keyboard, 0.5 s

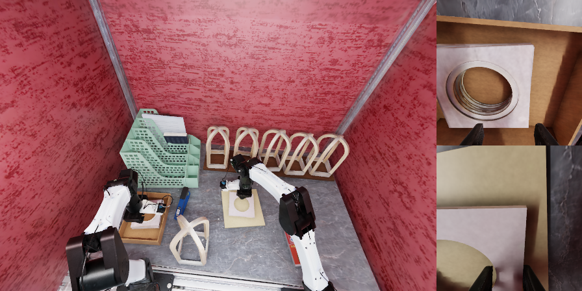R 148 836 461, -2 100 2, 8 -2 100, 26. L -303 782 325, 0 100 3, 2 3 -100, 45. Camera 872, 2 72 69, 100 -3 0

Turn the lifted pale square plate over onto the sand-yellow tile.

R> a1 f10 x26
